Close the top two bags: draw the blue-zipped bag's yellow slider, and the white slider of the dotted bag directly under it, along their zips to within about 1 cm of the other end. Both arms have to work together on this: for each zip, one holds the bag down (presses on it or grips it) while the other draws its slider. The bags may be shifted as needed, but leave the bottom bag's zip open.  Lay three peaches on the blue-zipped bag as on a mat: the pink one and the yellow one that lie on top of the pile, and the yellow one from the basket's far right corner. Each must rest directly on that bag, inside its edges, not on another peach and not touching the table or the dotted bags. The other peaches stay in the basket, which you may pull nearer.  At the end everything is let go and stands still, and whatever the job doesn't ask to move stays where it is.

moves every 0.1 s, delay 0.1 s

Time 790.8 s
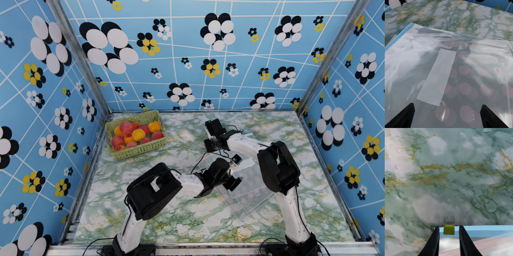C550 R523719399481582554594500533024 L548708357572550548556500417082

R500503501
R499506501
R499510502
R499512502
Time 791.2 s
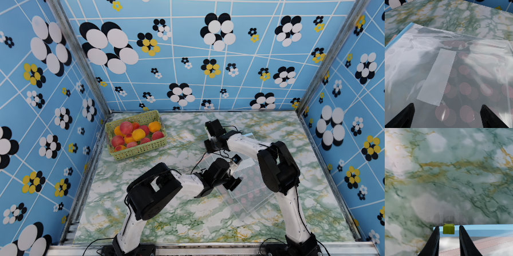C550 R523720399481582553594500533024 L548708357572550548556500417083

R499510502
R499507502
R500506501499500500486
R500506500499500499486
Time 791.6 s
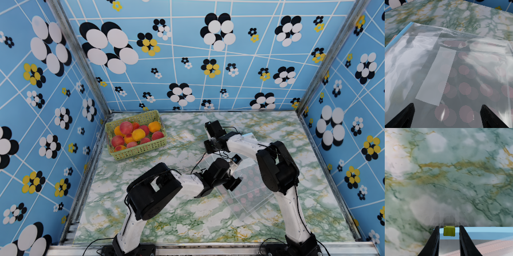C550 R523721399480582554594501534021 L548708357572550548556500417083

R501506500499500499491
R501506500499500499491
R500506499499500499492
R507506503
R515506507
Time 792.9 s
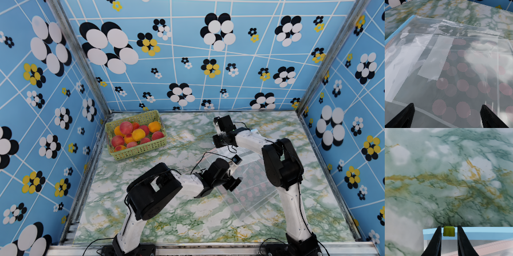C550 R535721409480580556595500533019 L548708357572550548556499417083

R516506503496499499490
R512506500496499499490
R506498498498499499490
R502491496499499500490
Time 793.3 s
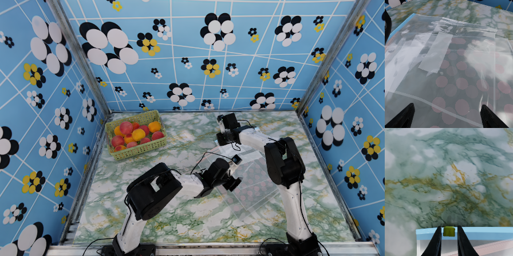C550 R539721411480580556594501533019 L548708357572550548556499417083

R500483497501500500490
R499476497502500501490
R500476498
R500477497
R500477497
R500477497
R500477497
R500477497
R499477499
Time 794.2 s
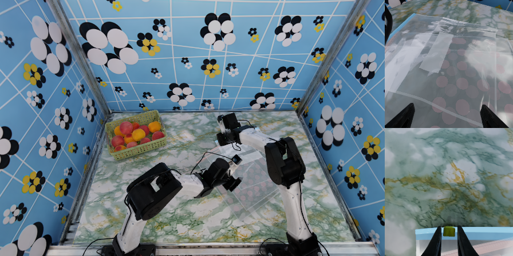C550 R539721411480581555594500533019 L548708357572550548556499417083

R498479502504500502490
R498486503504500502490
R498494503
R498501502
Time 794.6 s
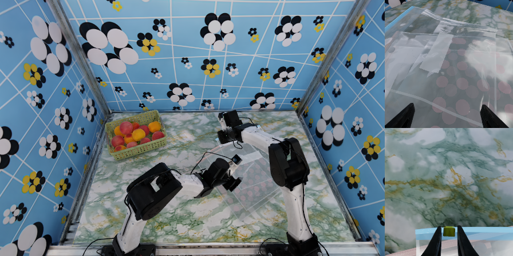C550 R539715410480580557594500533019 L548708357572550548556499417083

R498502503
R499502503
R499501503
R499502502
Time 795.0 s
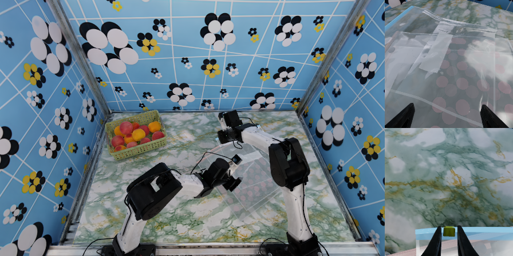C550 R539715411479579558594501533019 L548708357572550548556499417083

R499503500
R500503500
R500504500
R500504499
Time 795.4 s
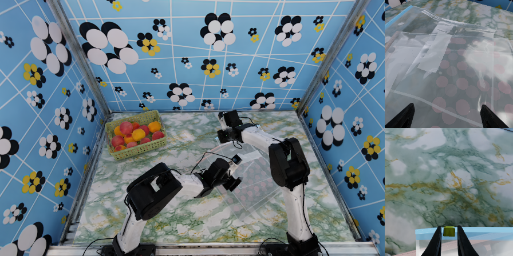C550 R539714411479578559594501533019 L548708357572550548556499417083

R500504499
R500509500497500499490
R500514502496500498490
R499518502495501498490 L506502509498501501500
R498521503494501497490 L511505517497501504500
R500517501494501497490 L517507522496502505500
R501511501495501498490 L516512525495502507500
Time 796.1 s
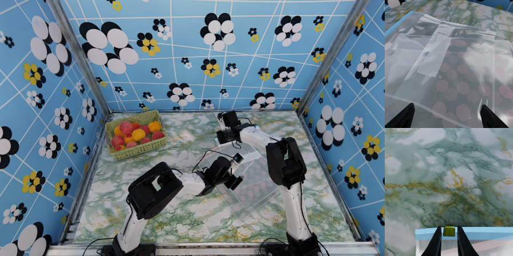C550 R538718412480580556595501533019 L550707359572551548556499417083

R501506499497501498515 L509522516494502507500
R501504499498500498515 L504530508494502507500
R501504500498500498512 L499534500495502506500
R501504500 L498532498497502504500
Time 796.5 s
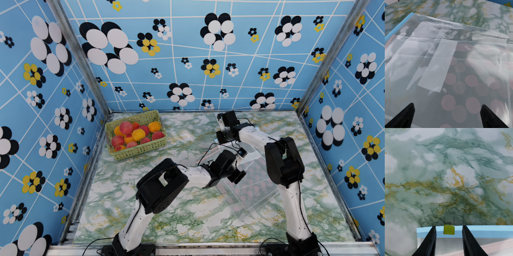C550 R538719412480581555595501532032 L554711365569555546556499417083

R501504500 L498525499499502502500
R501504499 L498522499
R501503498 L498517499
L498516499
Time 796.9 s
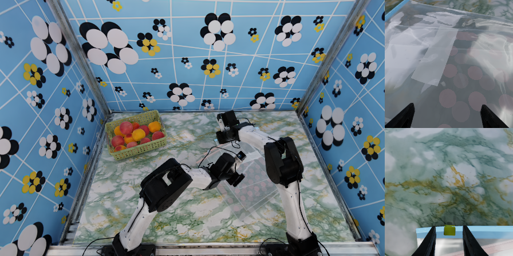C550 R538720412481582553595501532032 L553716365569556546556499417083

L497516498498501502500
L497516498497501503500
L496517498497501503500
L496516498497501503500
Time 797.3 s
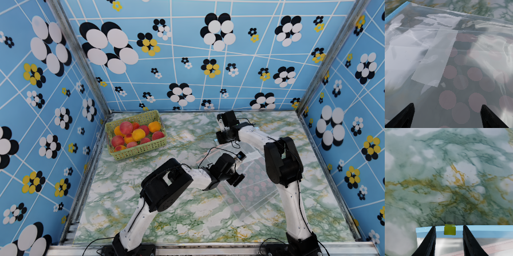C550 R538720412481583553595501532032 L554716365570555546556499417083

L496516498497501503500
L496516497497501503500
L495516497497501504500
L495515496496500504500
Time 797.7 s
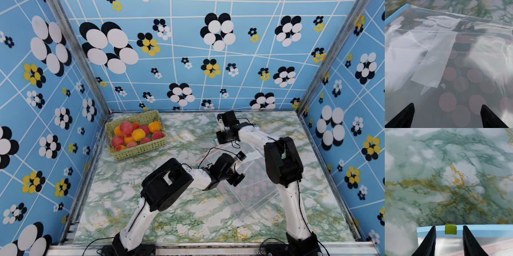C550 R539720412481582553595501532032 L554716365571553546555499416083

L494515496496500505500
L494515496496500505500
L494514496496500504500
L494513496497500504500
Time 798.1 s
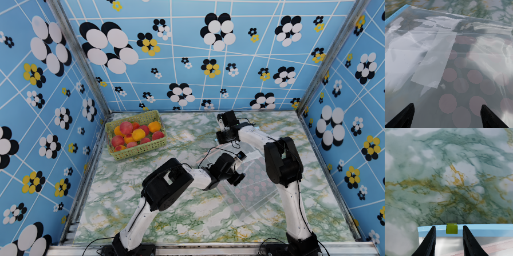C550 R539720412481582553595501532032 L554716366571553546555499416083

L494513495497500504500
L494513496497500504500
L494512496497500504500
L494512496497500504500
L494512496497500504500
L494513496497500504500
L494512496497500504500
L494512496497500504500
R500500504 L494512496497500504500
R500499507 L494512496497500504500
R500500507 L494513495497500504500
R501503503 L494512496497500504500
R503506499 L494512496497500504500
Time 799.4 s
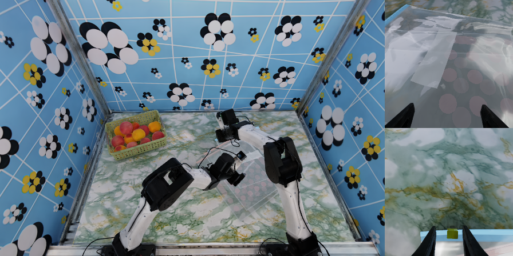C550 R538718414481581555595501532032 L554716366571553546554499416083

R503507498 L494512495497500504500
R503506499498501500477 L494513496497500504500
R503506499498501500477 L494513496497500504500
R503505499498501500488 L494512496497500504500
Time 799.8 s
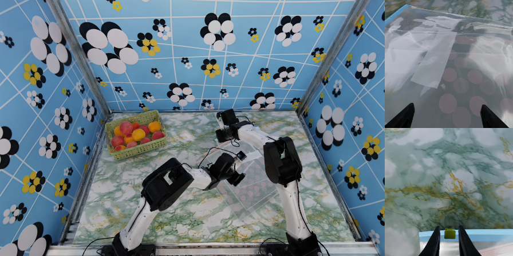C550 R538719414482582555595500532020 L554716366571553546554499416083

R501505499499500500492 L494513495497500504500
R501504498499500500492 L494512496497500504500
R500505498499500500492 L494513495497500504500
R496504497 L494512495497500504500
R492503495 L494512496497500504500
R489503495 L494513496497500504500
R486502494 L494513495497500504500
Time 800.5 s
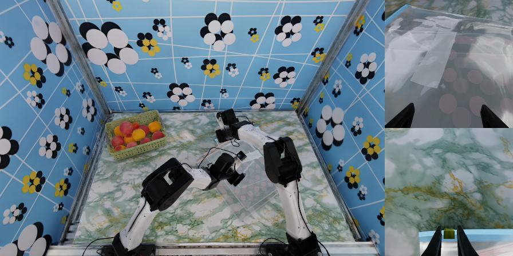C550 R538719414482582555595500532018 L554716366571553546554499416083

R484502493 L494512496497500504500
R484501493 L494512495497500504500
R487501494 L494512496497500504500
R490501495 L494512495497500504500
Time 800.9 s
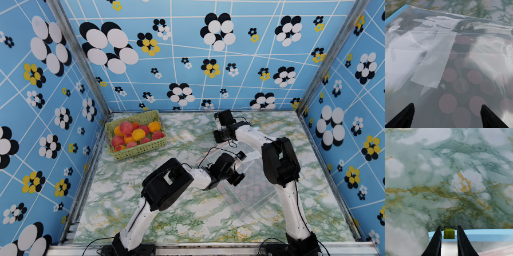C550 R535719413482582555595500532018 L554716366571553546554499416083

R493501496 L494512495497500504500
R495501497 L494512496497500504500
R496501497 L496500497498500502500
R496501497 L498487498500500500500
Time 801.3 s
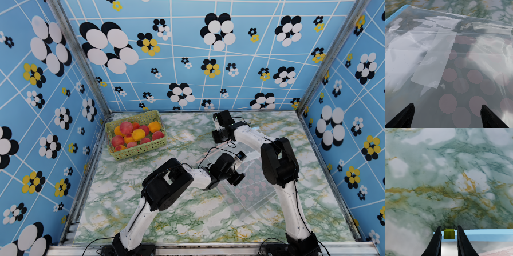C550 R533719412482582554595500532018 L554716366571553546554499416083

R497501497 L499475499502500498500
R497501497 L501463501503500496500
R497501498 L501464501503500496500
L502466501504500495500
L504466502505500494500
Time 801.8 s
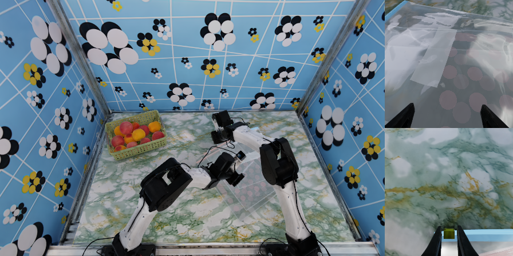C550 R532719412482582554595500532018 L553716365570556545554499416083

L505466503505500493500
L505466503505500493500
L505466503505500493500
L506466504505500493500
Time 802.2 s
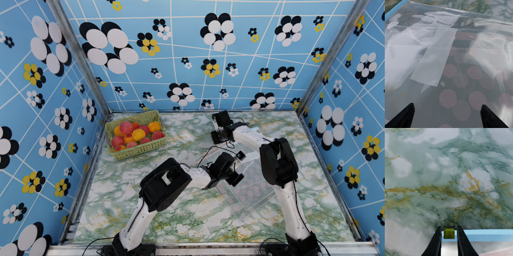C550 R532719412482582554595500532018 L552716364569557544554499416083

L508467506506500492500
L510468507506499492500
L510473507506499493500
L508480506505499494500
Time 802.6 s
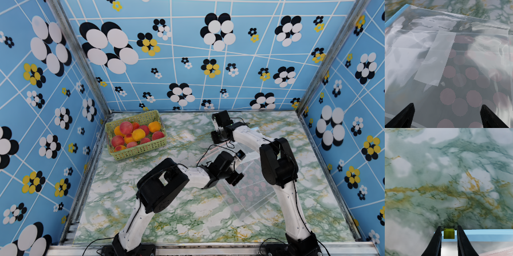C550 R532719412482582554595500532018 L552712364570556545554499416083

L507487505504499495500
L505491504503500497500
L503494503
L502497502
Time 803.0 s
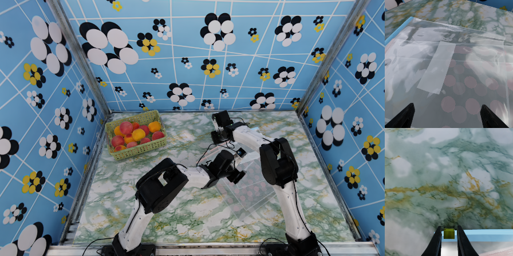C550 R532719412482582554595500532018 L554709365572551546554499416083

L502498501
L501498501
hold
hold
